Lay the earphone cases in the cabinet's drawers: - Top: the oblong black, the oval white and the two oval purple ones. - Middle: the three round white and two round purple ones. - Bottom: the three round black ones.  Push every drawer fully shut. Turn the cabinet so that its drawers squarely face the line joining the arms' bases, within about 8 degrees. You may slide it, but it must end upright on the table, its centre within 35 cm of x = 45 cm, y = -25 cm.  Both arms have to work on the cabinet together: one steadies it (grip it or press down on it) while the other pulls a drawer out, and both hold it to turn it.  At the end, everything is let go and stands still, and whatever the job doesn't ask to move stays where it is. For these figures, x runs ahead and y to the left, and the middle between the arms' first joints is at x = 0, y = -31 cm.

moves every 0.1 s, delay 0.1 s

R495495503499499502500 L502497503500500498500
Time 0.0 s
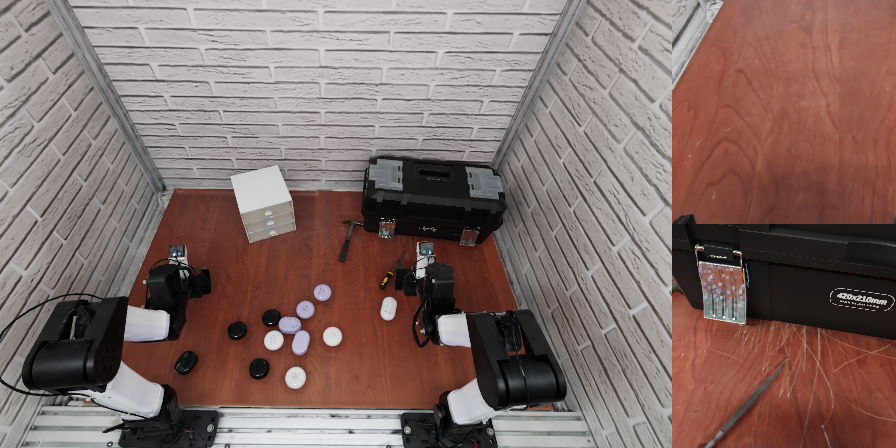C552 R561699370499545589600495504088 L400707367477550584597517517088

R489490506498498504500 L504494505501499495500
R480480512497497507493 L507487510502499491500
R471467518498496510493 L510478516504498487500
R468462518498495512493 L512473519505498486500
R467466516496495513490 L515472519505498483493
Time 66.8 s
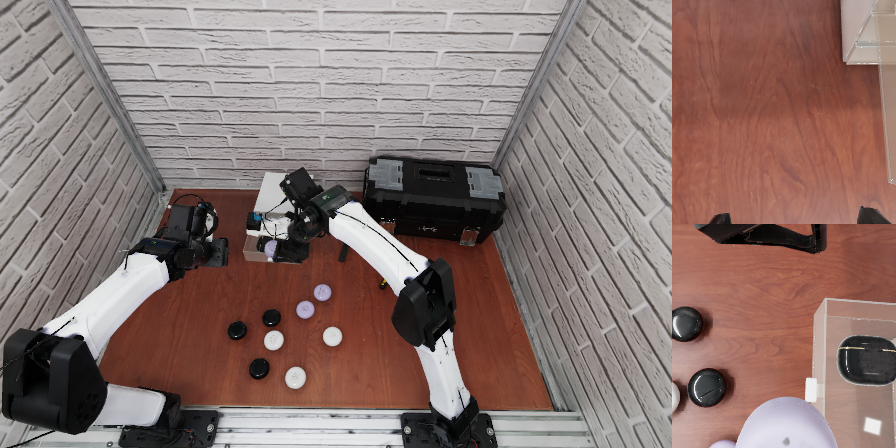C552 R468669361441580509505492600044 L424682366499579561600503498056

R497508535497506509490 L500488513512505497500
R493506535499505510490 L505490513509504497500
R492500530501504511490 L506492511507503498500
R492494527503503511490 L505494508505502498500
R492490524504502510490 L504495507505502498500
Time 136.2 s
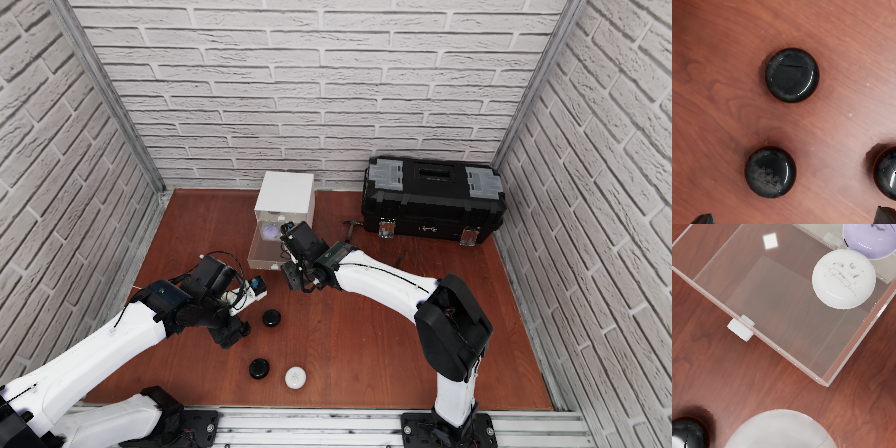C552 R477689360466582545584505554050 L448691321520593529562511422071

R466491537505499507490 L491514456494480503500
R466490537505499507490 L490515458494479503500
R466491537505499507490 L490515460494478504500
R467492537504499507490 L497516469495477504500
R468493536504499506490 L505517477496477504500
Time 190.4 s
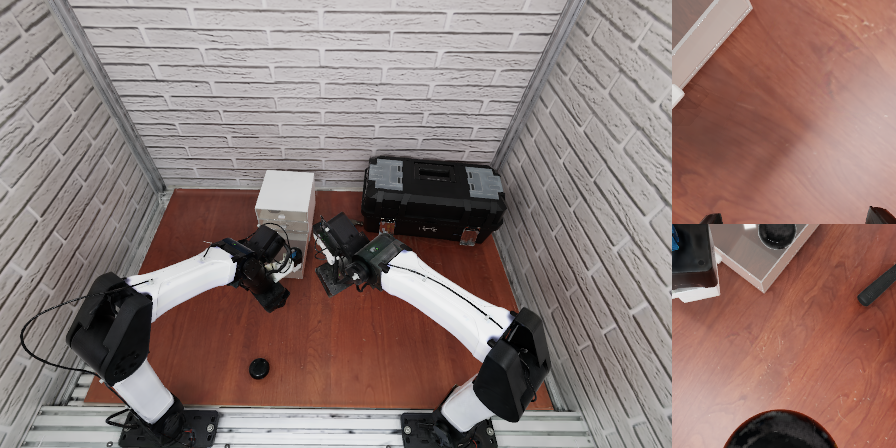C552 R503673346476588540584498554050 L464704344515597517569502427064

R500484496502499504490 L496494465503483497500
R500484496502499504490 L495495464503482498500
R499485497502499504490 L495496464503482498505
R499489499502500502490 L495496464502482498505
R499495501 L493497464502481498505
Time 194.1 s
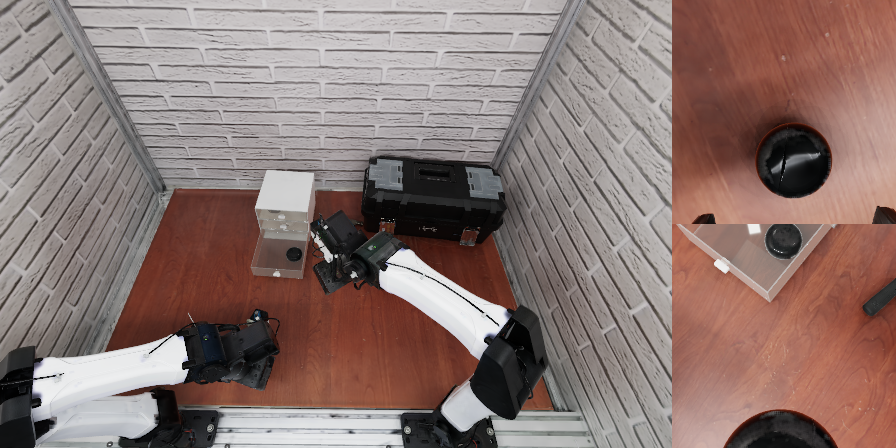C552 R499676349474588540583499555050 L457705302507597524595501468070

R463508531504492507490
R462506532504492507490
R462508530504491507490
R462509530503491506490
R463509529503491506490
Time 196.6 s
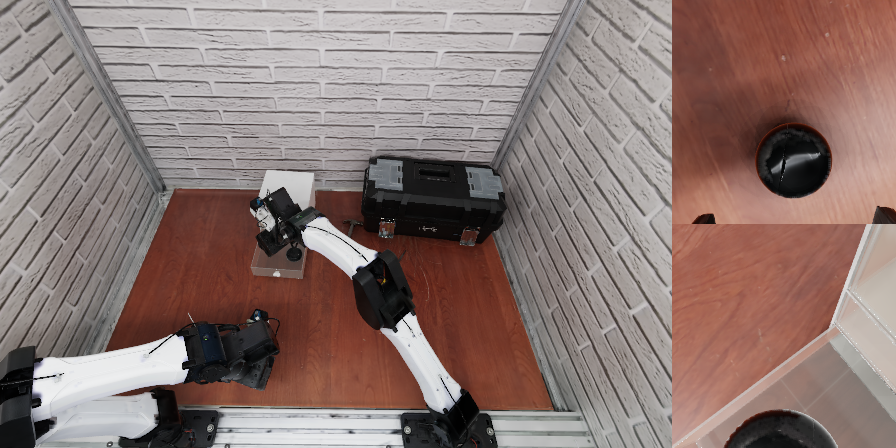C552 R454699389450579536566508575050 L457705302507597524595501468070

R497509498498496500490
R499508496498497499490
R499507496499497500490
R499507496499497500490
R499507496499497500490
R498503498499497500490
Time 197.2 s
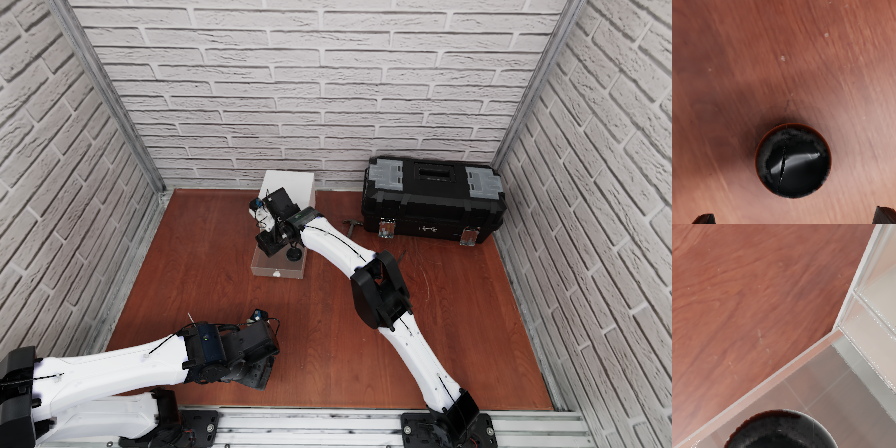C552 R454701389450580534565509575050 L457705302507597524595500468070

R498500499
hold
hold
hold
hold
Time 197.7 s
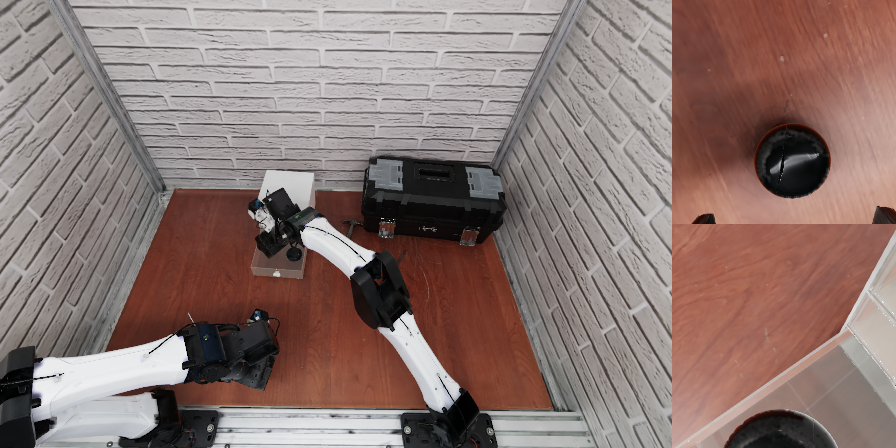C552 R454701389449579533563509577050 L457705302508597524595500468070

hold
hold
hold
hold
hold
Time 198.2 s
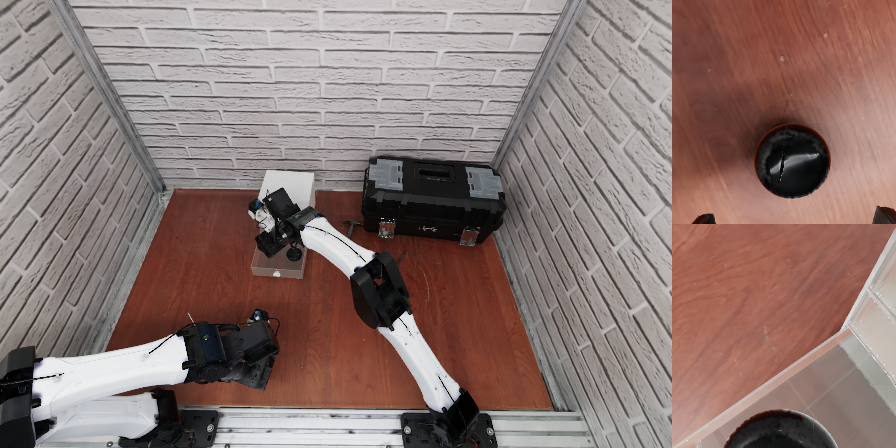C552 R454701388449580532563510577050 L457705302508597524595500468070

hold
R500503501 L500504501
R501507501500500499490 L501507502
R501517501499500498490 L501516503
R502525501498500497490 L500523504
R501522501499500497490 L498523502
R501520502499500497490 L497521502
R500515502 L498519502
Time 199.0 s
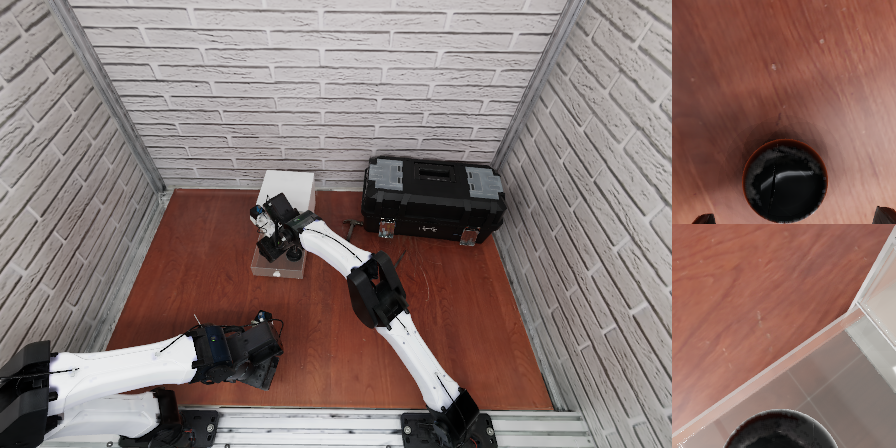C552 R454709388452582529563510577050 L459709303509597524595499468070

R500513503500500498490 L497519502
R500512502 L495519501
R500509503 L495514501
R501508501 L495513500
R501506502 L494514499
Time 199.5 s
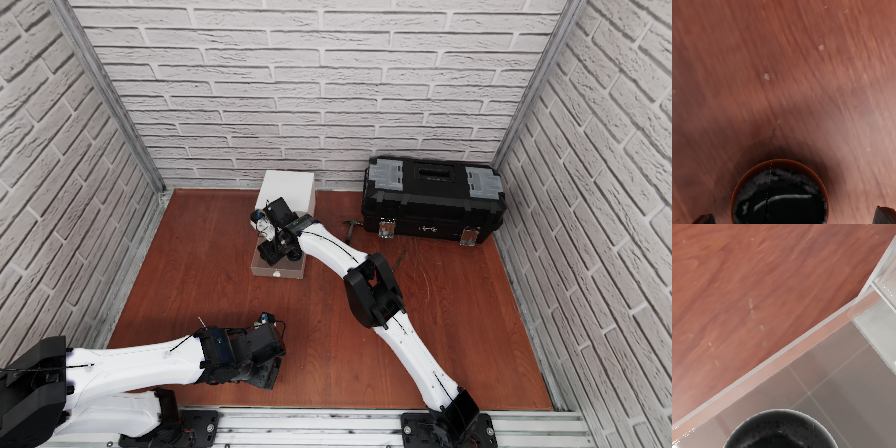C552 R454713388453583528563510577050 L460713304510596524595498468070

R501507502 L493517499
R501508502501500499490 L492516499499500503500
R501508501 L493514499
R501508501 L493513499
R501507501 L492511499
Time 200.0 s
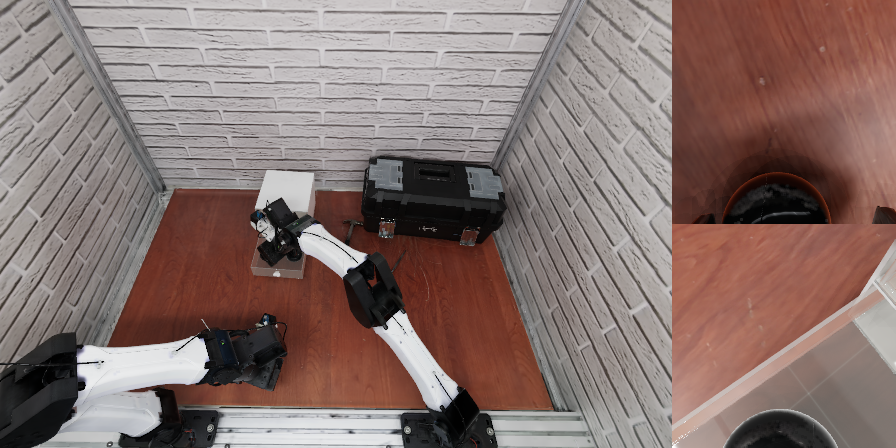C552 R454714388453583528563510577050 L460716305510596524595498468070

R501505501 L491510498499500503500
R501503502 L491509498499500503500
R501503502 L491508498499500503500
R501503501 L490509498499500503500
R501503500 L490508497499500503500
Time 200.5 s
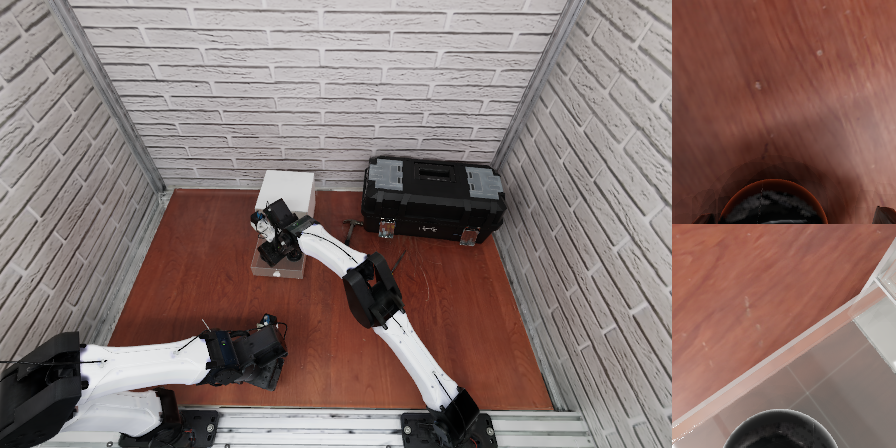C552 R454714388453583529563509577050 L461717305510596525595498468070

R501503500 L491507497499501503500
L495504499
L498502500
hold
hold
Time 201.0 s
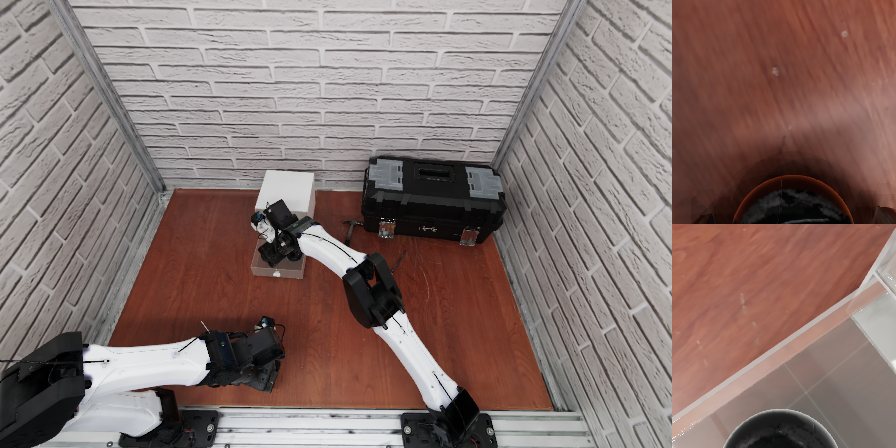C552 R454715388453584529563509577050 L458719304508597524595500468070

hold
hold
R500500500500500500514 L500500500500500500493
R500500500500500500511 L500500500500500500493
R500500500500500500508 L500500500500500500486
L500500500500499500486
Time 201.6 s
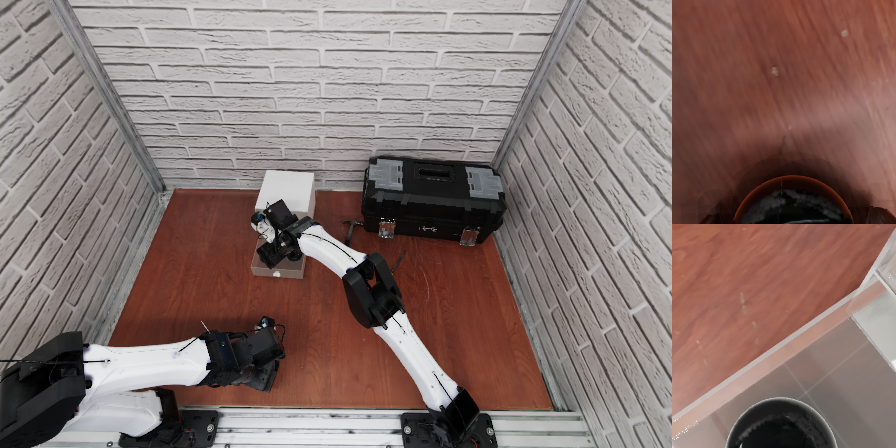C552 R454715388453584529563509577060 L458719304508597524595500467060

R500495500 L500493500500499500486
R500490500 L500486500500500500486
R500474499501501501500 L500471502500499500486
R501460499502501502500 L502456505501499499486
R507452495502502503500 L504455514501499497493
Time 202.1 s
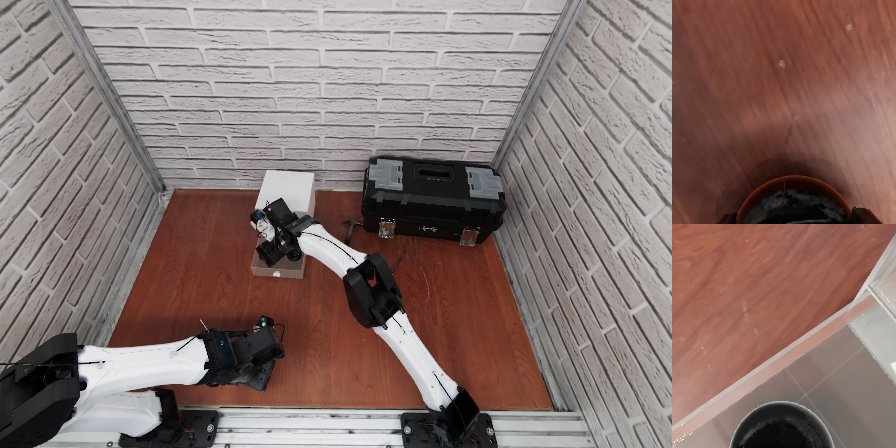C552 R454713389453583529564509577060 L458714305508597524595500468049

R512440494503503504500 L501464518500499498493
R513435493504504505500 L496478515498500501493
R520432493505506505500 L498485516498502500490
R527438490504508504500 L502488521
R530448489503509503500 L504489524499502498490
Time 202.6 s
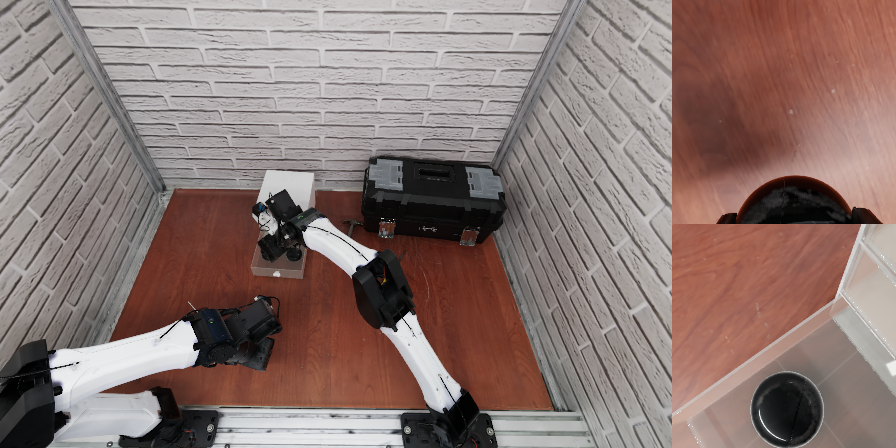C552 R459702386453582531565508576060 L458705312509597525596499471050

R531450490504510502500 L507488526500502497490
R532450490504510503500 L509487527500502495490
R532451489504510502500 L511486528501502495490
R535452489504510503500 L512485532501502494490
R538455489504511502500 L513485535502502494490
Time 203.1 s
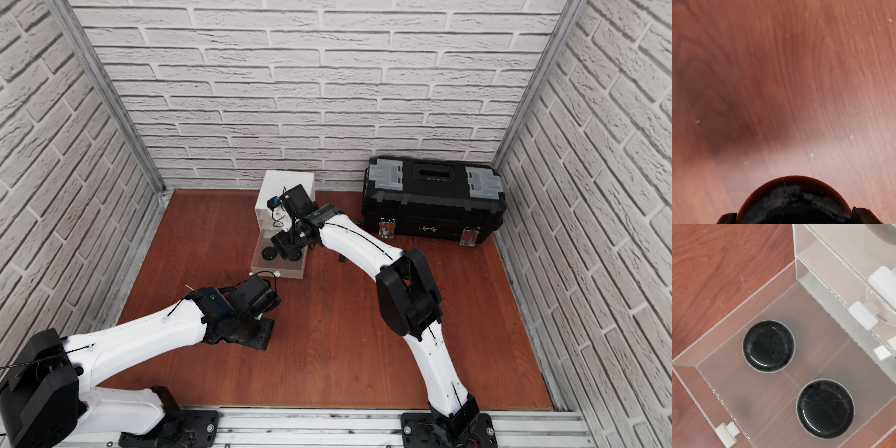C552 R471690381457583536572507569060 L458703322509597522596498472050

R533464490503509502500 L512486530502502494490
R535471493504509502500 L512485533502502493490
R538478493503509502500 L513484536502502493490
R542483492503509501500 L513483543502502493490
R542480495504509502500 L513483545502502493490
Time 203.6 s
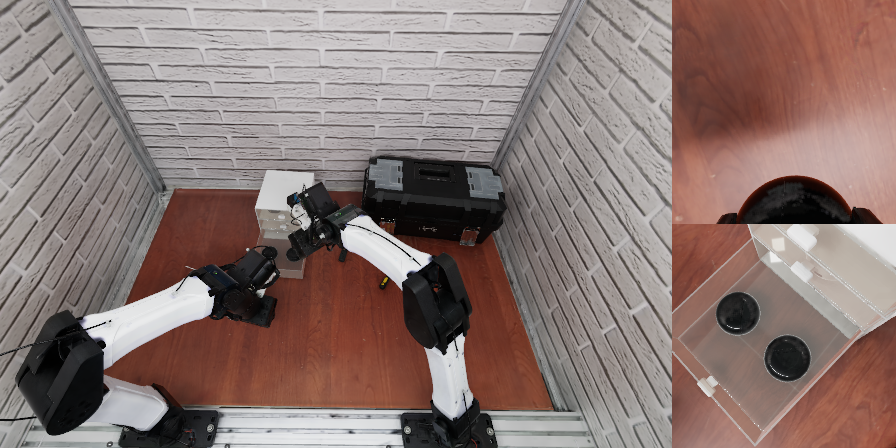C552 R484685378462583541578505562060 L459701334512597522596494474050

R531477498505507503500 L513484545502502493490
R522477498505506503500 L512485544502502493490
R511479499505504503500 L511488543502502493490
R506482498504503503500 L510492542501502493490
R503483497503502503500 L510495543501501493490
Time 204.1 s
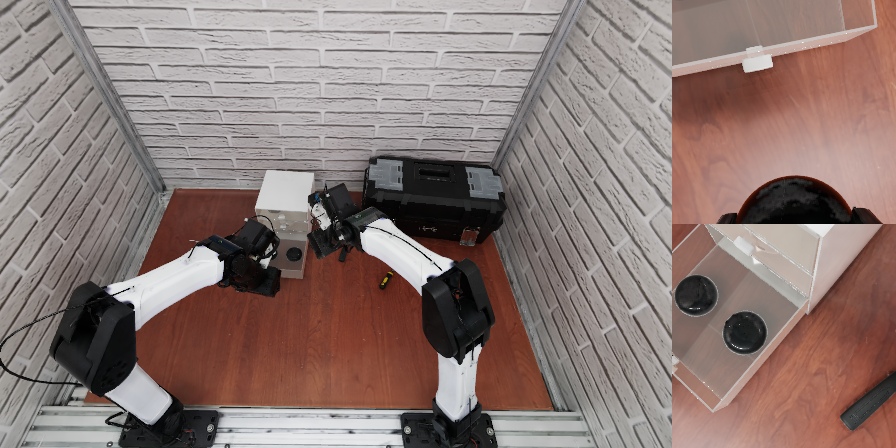C552 R495683378466583545582503557060 L461698353517596523596489475050

R502483497503502503500 L510498544502501493490
R502483496503502503500 L510498542502501493490
R502483496503502503500 L510497539502501493490
R502484497502501503500 L510495534503502493490
R500488499 L510494529503502493490
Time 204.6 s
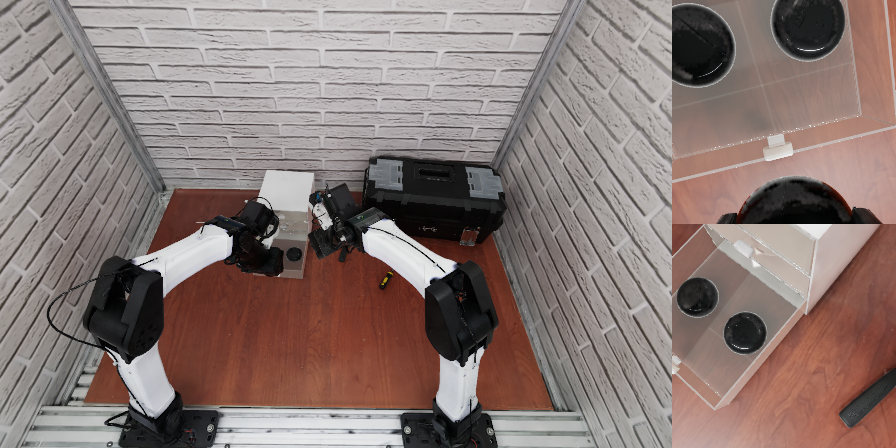C552 R496680377465581547583504556060 L462701367521595522596484477050

R500496499 L509494524503502494490
L509494522503501495490
R499502500 L509494520502501495490
R500502500 L509494519502501495490
L508494516502501496490
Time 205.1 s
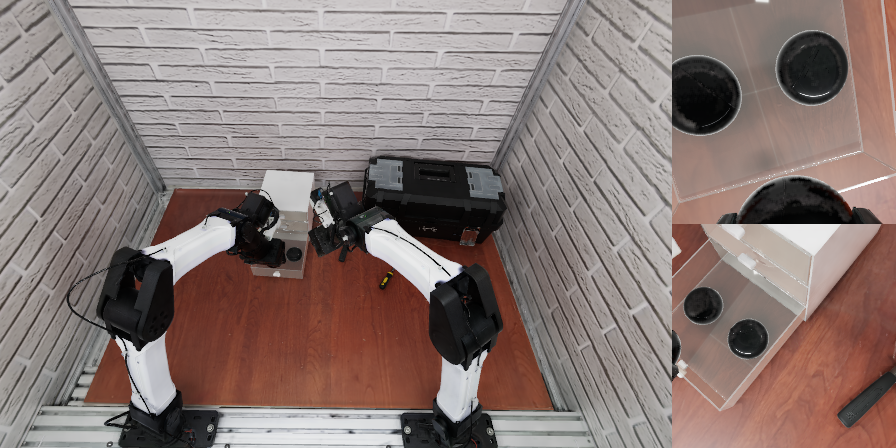C552 R496679377464580548583504555060 L463702373524594523596482477050

R500502500 L506494514502501496490
R500502500 L506494513502501496490
R500502500 L506495514502501496490
L506494512502501496490
L507494510502501497490
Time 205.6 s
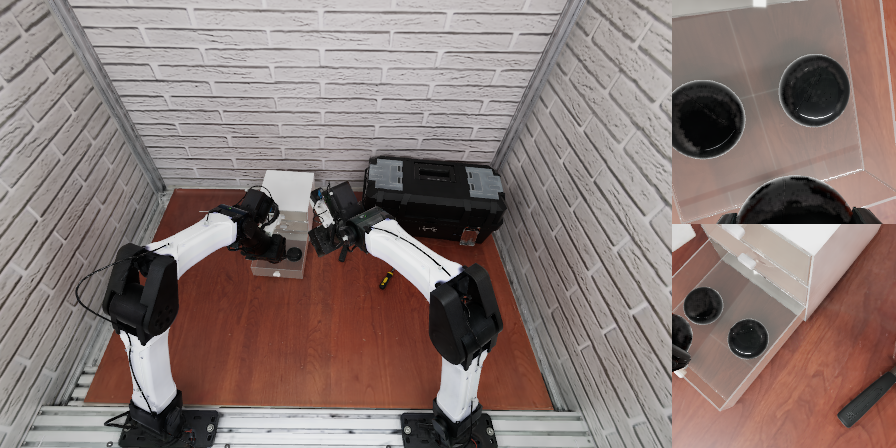C552 R496679377464580548583504555060 L463702376525594523595481477050

L507493508502501497490
L507493508502501497490
L506494507501501497490
L506494507501501497490
L505495505
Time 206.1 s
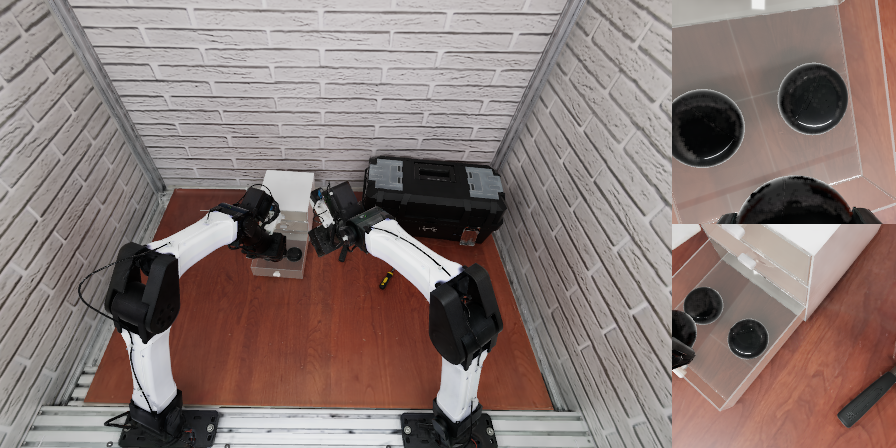C552 R496679377464580548583504555060 L464701378526594524595480476050

L503497501
hold
hold
hold
hold
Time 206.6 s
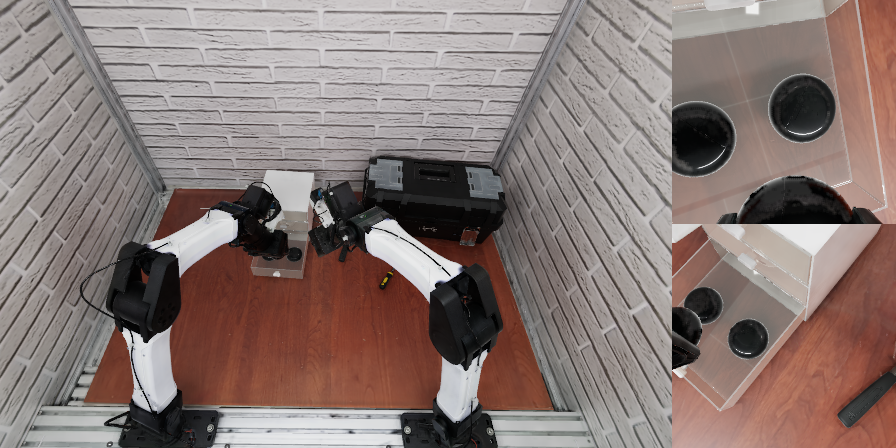C552 R496679377464580548583504555060 L464700378528593524595478476050

hold
L500503499499501498490
L500505498498502497490
L501514497497503495490
L502523496497504494490
L502532496497503495490
L502538496498502497490
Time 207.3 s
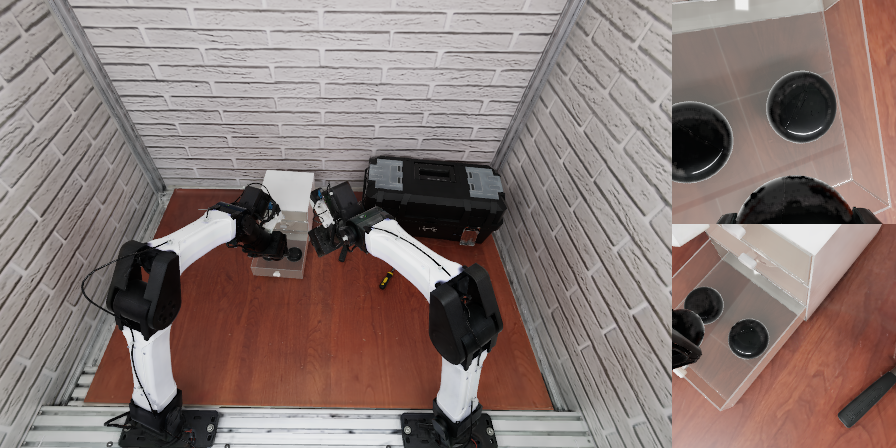C552 R496679377464580548583504555060 L464705378532592520593473474049

L503531499
L503523501
L503511503503501498490
L503506502503501498490
L502505501
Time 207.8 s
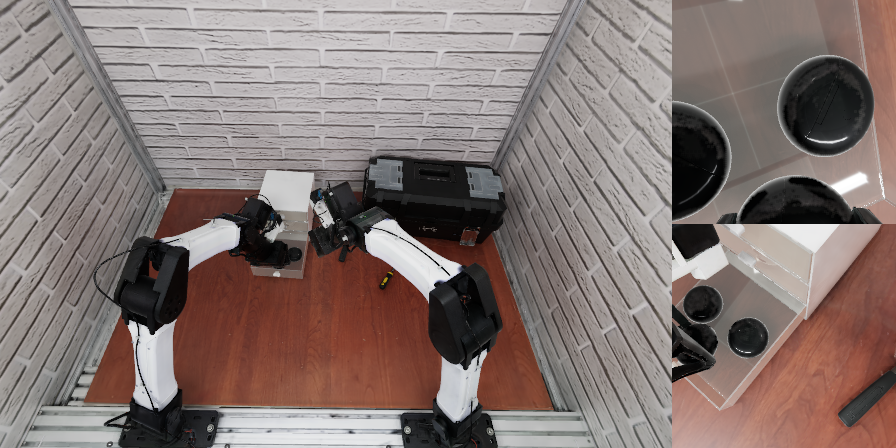C552 R496679377465581547583504555060 L465713378534592519592472474049

L501505500
L501506500
L500506500
L500506500
L500504500
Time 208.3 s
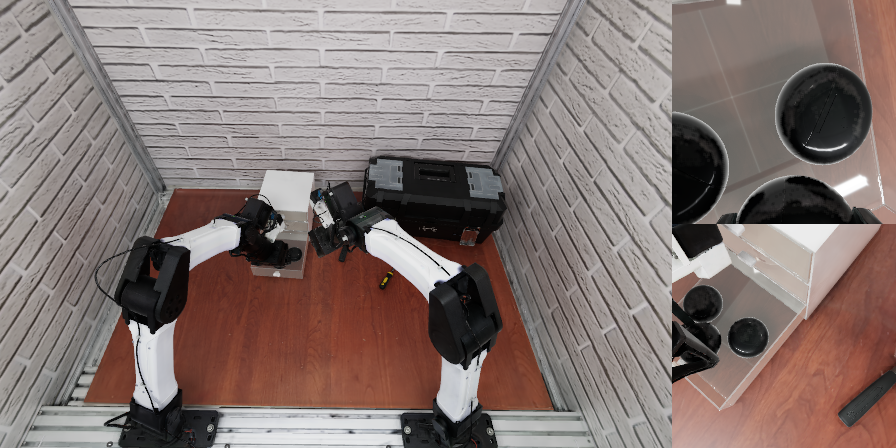C552 R496679377465581547583504555060 L465713378534592519592471473049

L500503500
L501502500
L501502500500500500514
L500503500500500500511
L500503499500500500508
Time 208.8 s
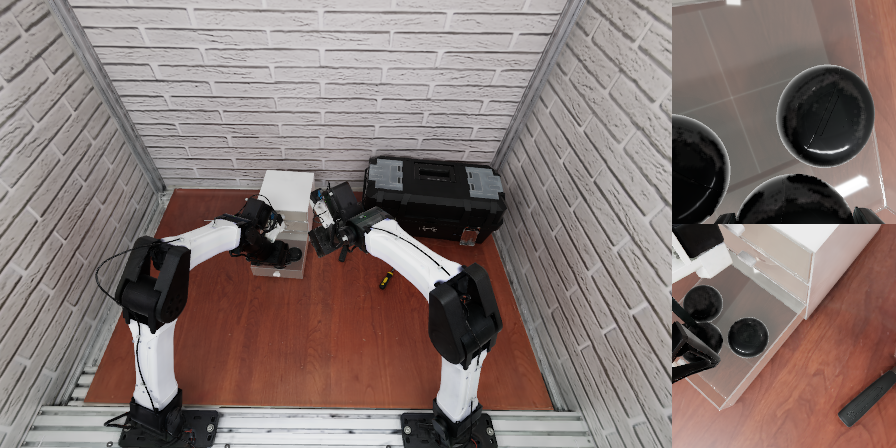C552 R496679377465581547583504555060 L465713379534592520592471473060

L500503499
R498495505502500500494 L499499497
R496491510503499501494 L499493496
R491482522506497503486 L498477495
R488477531508496505489 L498462493
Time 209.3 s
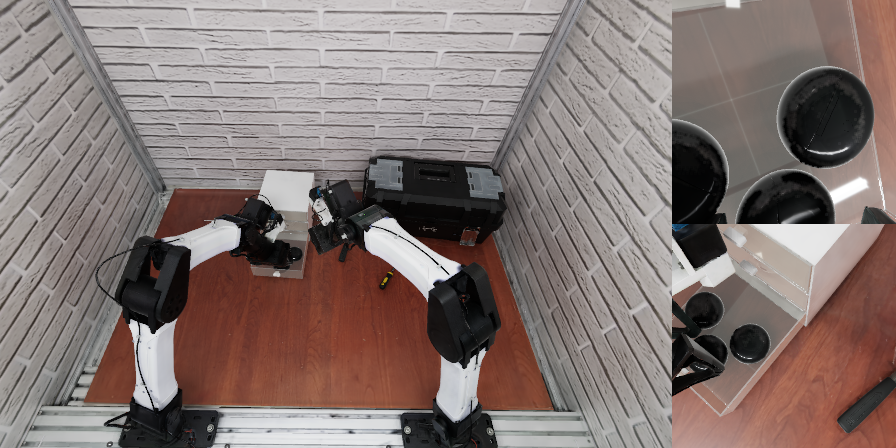C552 R494676380463579549583504556050 L465714378535592519592471473060

R486480537509495506490 L498452489504498502500
R486486539509495506500 L499446486510496502500
R484494539509494506500 L498456478517492504493
R482498540510494506500 L498474470520489506493
R481499540510494506500 L499490471523487507490
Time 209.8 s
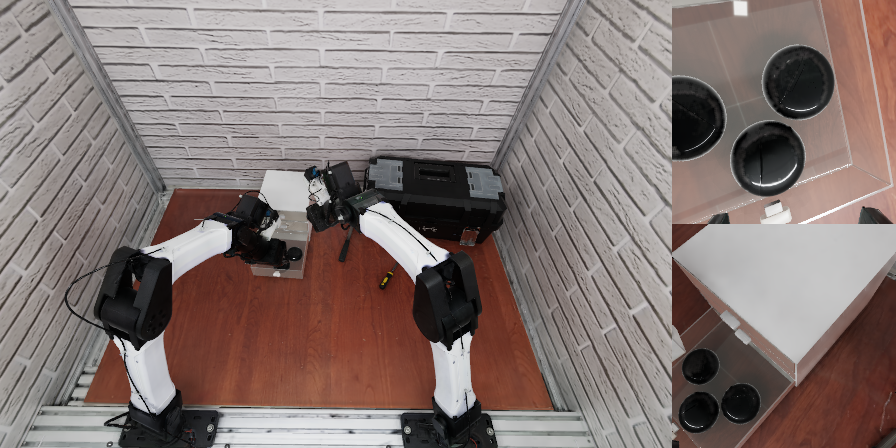C552 R489673395456572554579504561041 L464703369531591528594477473054

R481497541511494507500 L498495480526485507493
R480495542512494508500 L496497495530483506494
R481494542512494508500 L495497505533482505500
R482494541512495507500 L495499514532482504500
R483494536511495507500 L495498518530483502500
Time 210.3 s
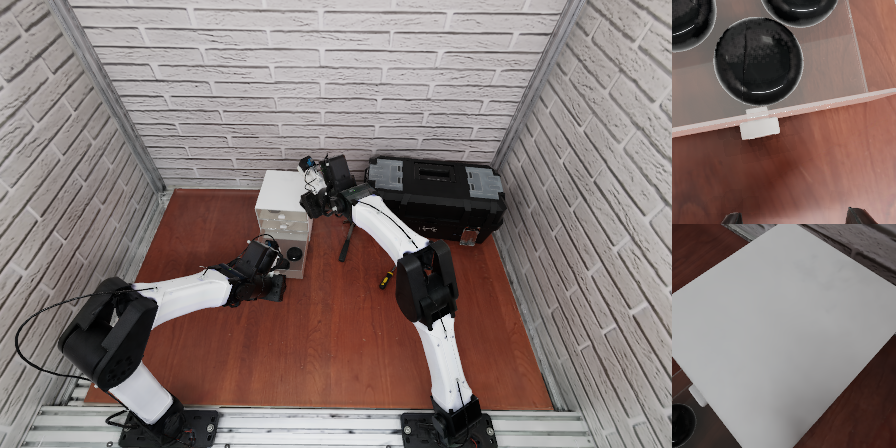C552 R483675410448563558576503566041 L463713356516585550598494479046

R486495528509496506500 L497492522527485500500
R488495523508496505500 L498490520522487499500
R490494520507497504500 L498490516517490499500
R491494518507497504500 L498490513513491499500
R493496515506498503500 L498491510511493499500
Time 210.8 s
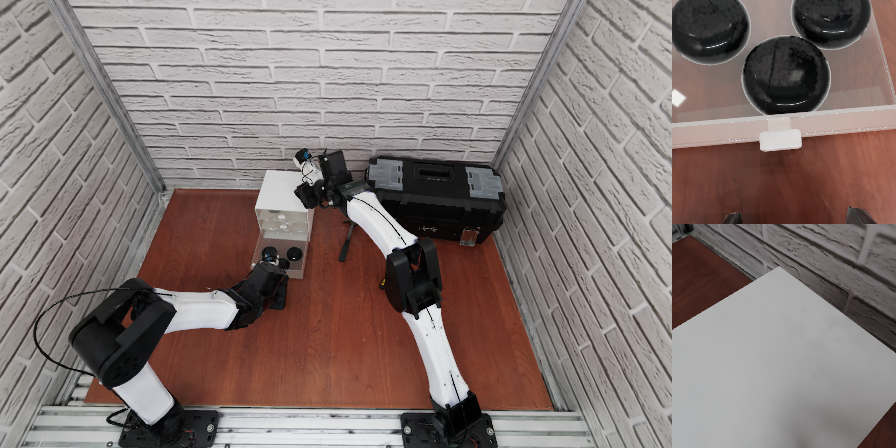C552 R479675419443556560573501568041 L462715360509573568599499488046

R495498513505498503500 L498493507508494500500
R495499511504498502500 L498494504507495500500
R496498511504499502500 L498494504506495500500
R496498511504499502500 L498494503505496500500
R496500510503499502500 L498494503504496500500
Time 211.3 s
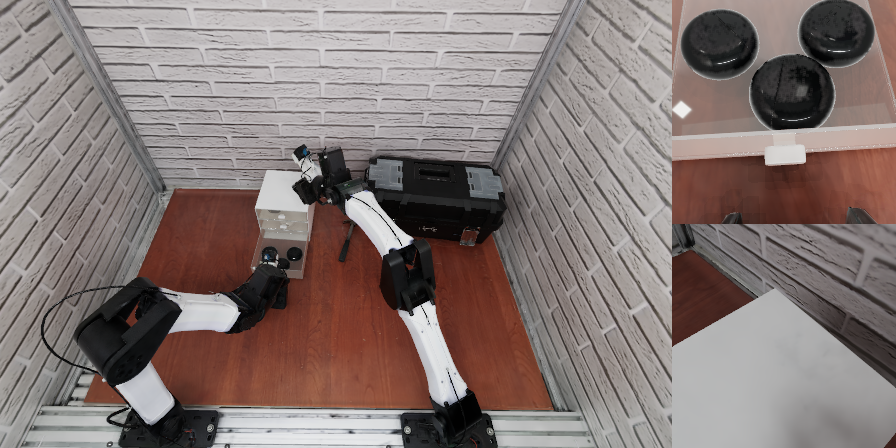C552 R477674423440552561572500570041 L462714361507570571599500490046

R497502507 L498494502503496500500
R499504504 L498495502503496500500
R500505502 L499495502503497499500
R500503502 L499496502502498499500
R500503502 L499497501
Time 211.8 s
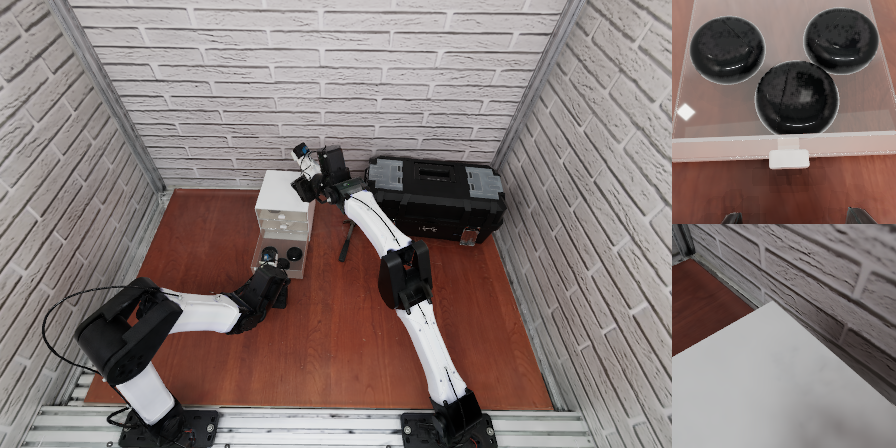C552 R477674425440550562571500570041 L462714361505568573600500493046

R500504502
R500504501
R500503501
hold
hold
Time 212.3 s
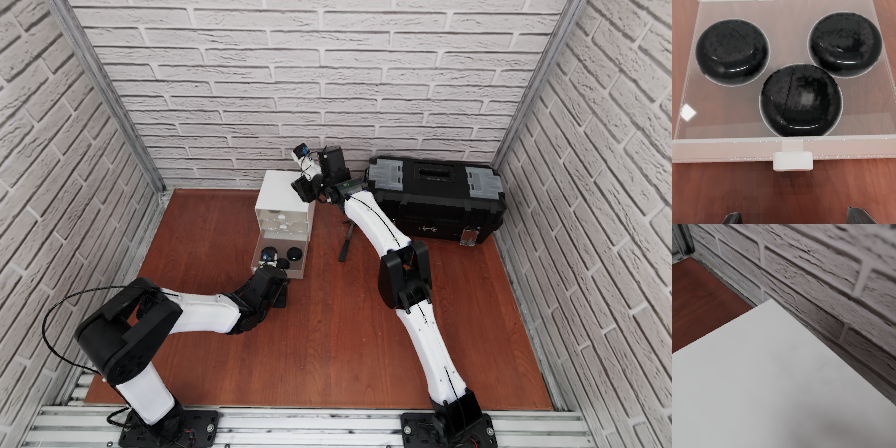C552 R477674425439550562571500570041 L462713361505568573600500493046

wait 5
R500504501 L501499505502500500500
R500507501 L501499510503500500500
R500516502 L502500523506500500500
R501521502 L503502534508500500500
R500520502 L503503545511500500500
R500518502 L505500551513501500500
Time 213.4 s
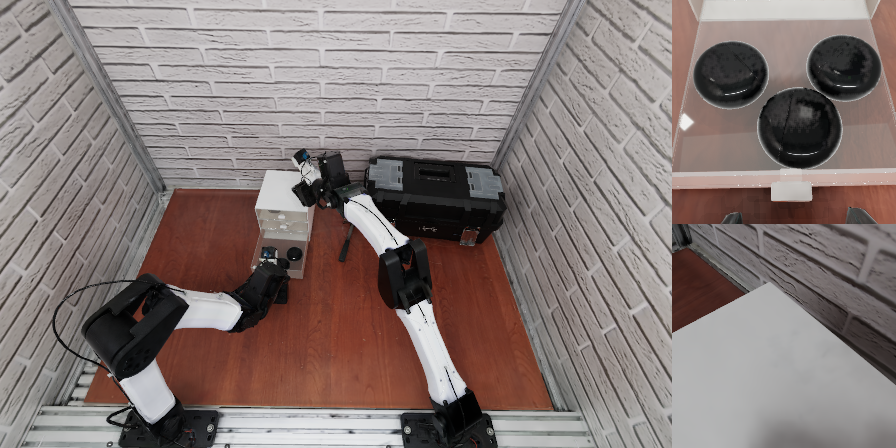C552 R477682425440552561571501570041 L462714368505564577600499494046

R500510502 L508495554515502499500
R501510500 L509493556516502499500
R502510497 L509492556516502498500
R503510496497501498500 L509492554516502498500
R504510495496501497500 L508493540513503499500
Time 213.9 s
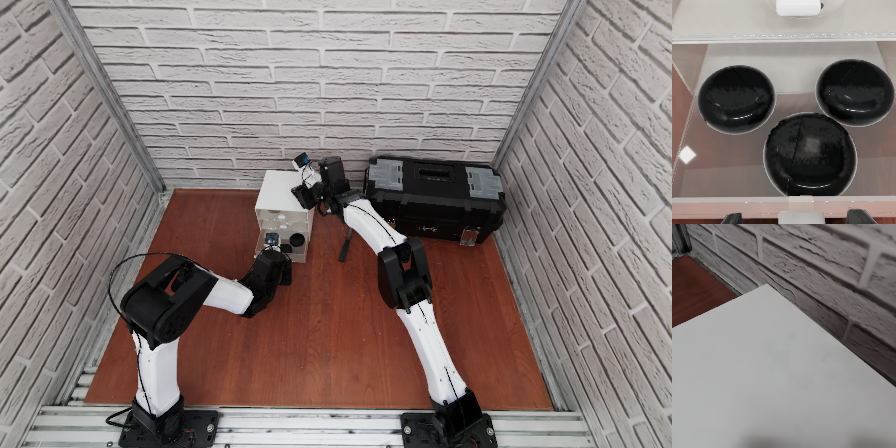C552 R476682427437546563571499571041 L463715386505551586600500495046

R504510495495501497500 L507493535511503499500
R504510495495501497500 L507495531509503499500
R504510495495501497500 L506498532508502499500
R504510495495501497500 L504500524506502500500
R504510495495501497500 L503502519504502500500
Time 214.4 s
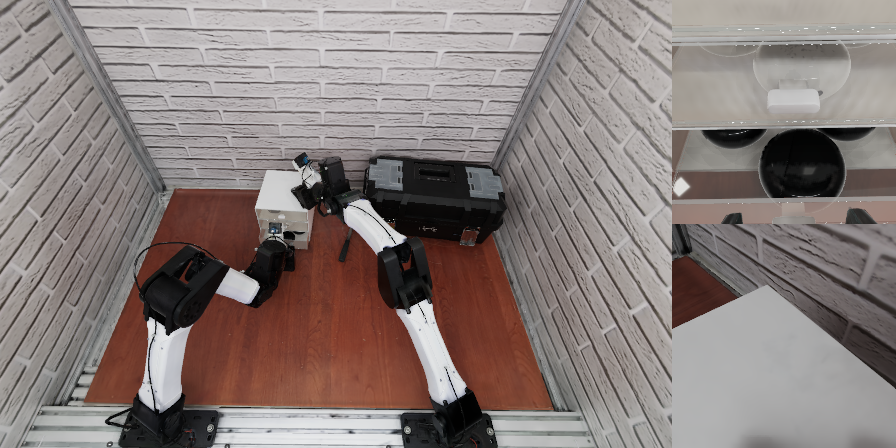C552 R476682427437546563571499571041 L465713396506543590600499494046

R503510494495501497500 L503503517503502500500
R503510494495501498500 L504504519503501500500
R503509495496501498500 L503505518503501500500
R503508497497501498500 L502505516
R502508498 L501505512
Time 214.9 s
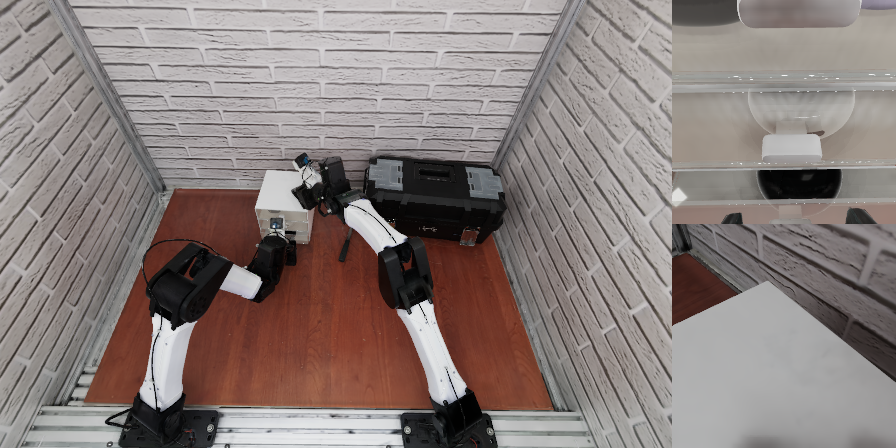C552 R476682426438547563571499571041 L466713400506540591600498494046

R501508499 L501506513
R502508499 L502506514
R501507499 L502507513501501501500
R502507500 L501508510
R501507500 L500509507
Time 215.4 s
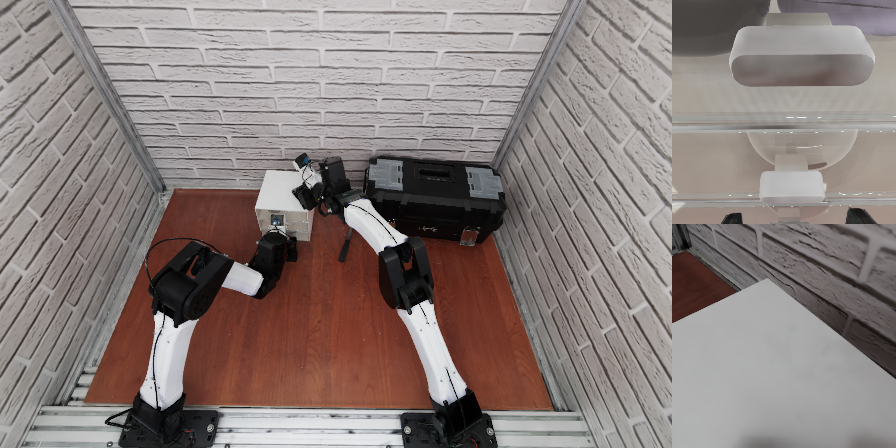C552 R477682426438548563571499570041 L466712403507539592600498494046

R501507500 L500510506
R501507500 L500510506
R501507500 L500510506
R501507500 L500507506
R500507499 L499501505
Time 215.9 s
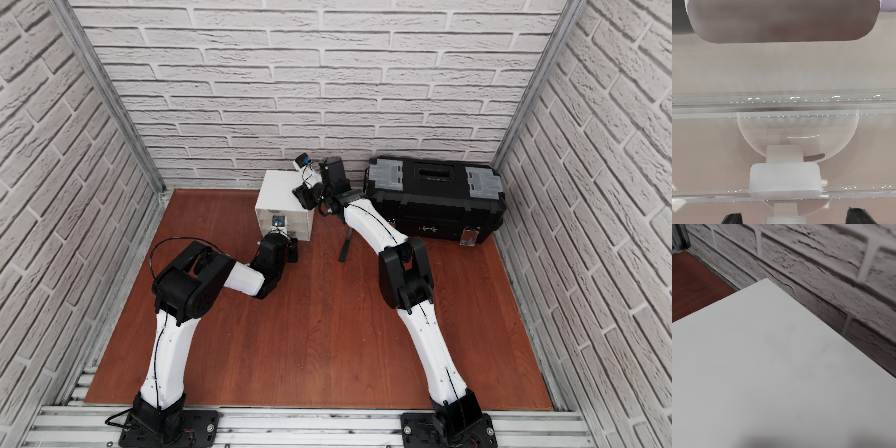C552 R477682426439548563571499570041 L466715403507540591600499493046

R500507499 L499496505
R500507499 L499495504
R500507499 L499495504
R500506499 L499496503
R500506499 L499496503
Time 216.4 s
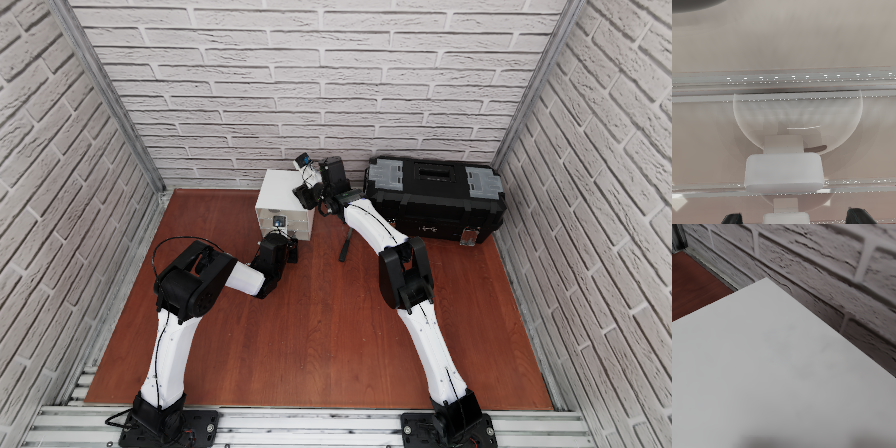C552 R477682426439548563572499570041 L466716404507540591600500492046

R499506499 L499496502
R499506498 L499496502
R499506498 L499496502
R499506499 L499496502
R499506498 L499496502
R499506498 L499496502
R499506499 L499496502
R499506499 L499496502
R499506498 L499496502
R499506498 L500497501
R499506499 L499497501
R500502499 L499496496
R500498498 L499496492
R499488498 L498490480502500500505
R499478498 L497484468501500500505
R499467499 L497472456499500501519
R498457502503499502500 L501461449497502501516
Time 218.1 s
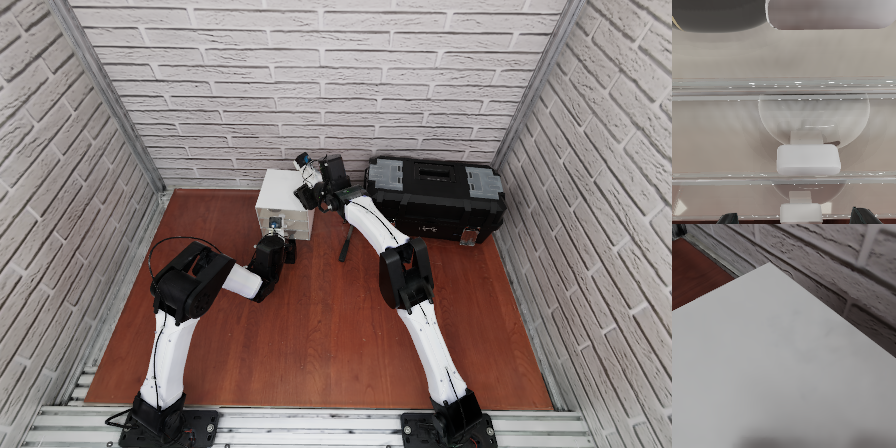C552 R478683424441554560572501570040 L464712401506536593600499494053

R500451500506499504517 L504460451496502501525
R503447499509499506517 L506474454493503503517
R504444499512499507509 L504495458489503505509
R503443501512499508500 L501517463486503507500
R505440502513499509523 L501526466485503508507
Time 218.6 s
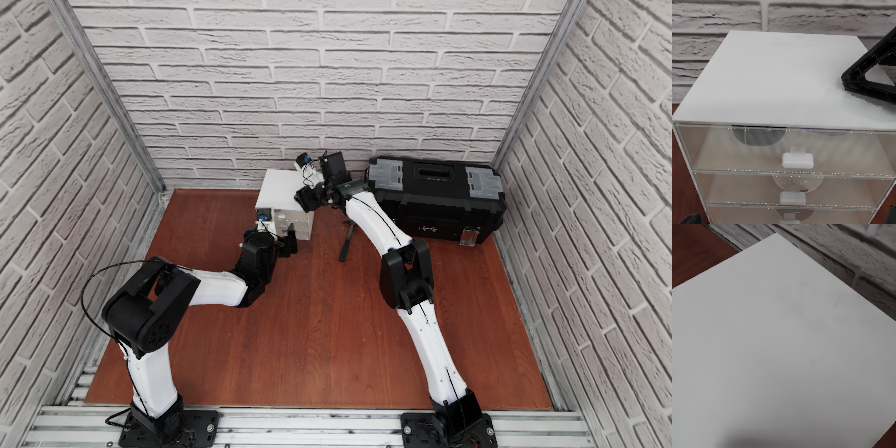C552 R481683420444562555572503570057 L463687392506526596600494495081

R505437501515499509523 L502526469486503508507
R505435499516499509513 L503524470487504507500
R500433501517498509500 L504521472488504506500
R498431506519498510500 L504521473488504506500
R496430508520498510500 L504523474488504506500
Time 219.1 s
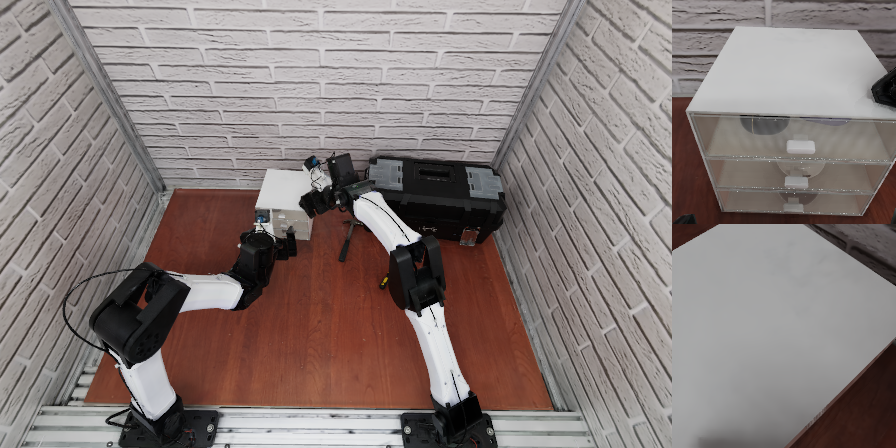C552 R486683417446565553573505568079 L463686389505528596600495496087

R496429507520498510509 L504525475488504506500
R496428507520498511509 L504526476488504506500
R495428509520498511505 L504527477488504506500
R493428511520498511500 L504527477489504506500
R491428513521498511500 L504526477489504506500
